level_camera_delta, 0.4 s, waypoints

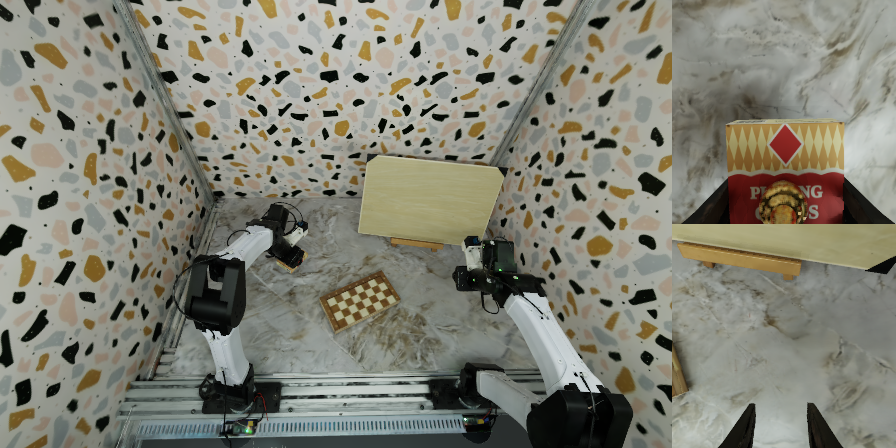R 387 730 406, -1 82 57, 100 0 2, 37. L -135 815 518, 22 94 25, 82 -4 -58, 66. Camera 888, 2 77 63, 100 -2 0

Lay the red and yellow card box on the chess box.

R500500500500500500501 L647480418507538498489
